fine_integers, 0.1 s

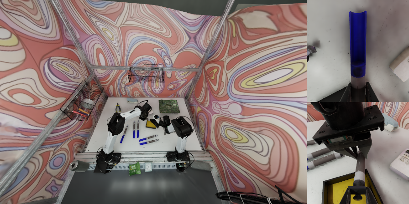R 331 -74 69, 44 84 -30, 88 -47 -1, 24. L 383 11 49, 27 -4 -96, 83 -50 26, 18. Camera -135 -55 921, 66 -3 -75, -2 -100 3
33106,-7369,6892,-18286,-10917,-13345,2375,38315,1081,4914,25577,14692,3249,1849

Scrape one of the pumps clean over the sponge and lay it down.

32806,-8828,6579,-18666,-10798,-13132,0,39529,3765,5415,25659,15213,4150,0
